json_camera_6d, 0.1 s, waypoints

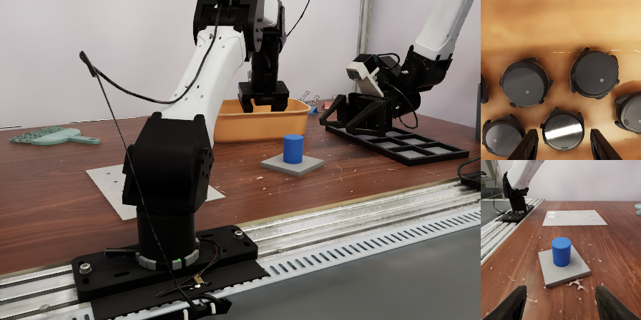R 185 -70 835, -85 31 -41, -50 -26 83, 66. L 47 -85 1006, -3 83 55, 99 -6 15, 50. Camera 266, 0 -95 -32
{"right": {"position": [0.185, -0.070, 0.835], "rotation": [-0.154, -0.914, -0.374, -0.496, -0.256, 0.830], "gripper": 0.066}, "left": {"position": [0.047, -0.085, 1.006], "rotation": [-0.155, -0.551, 0.820, 0.987, -0.058, 0.147], "gripper": 0.050}}

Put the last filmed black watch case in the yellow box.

{"right": {"position": [0.186, -0.069, 0.835], "rotation": [-0.151, -0.914, -0.376, -0.496, -0.259, 0.828], "gripper": 0.066}, "left": {"position": [0.047, -0.157, 0.987], "rotation": [-0.167, -0.647, 0.744, 0.986, -0.110, 0.125], "gripper": 0.052}}
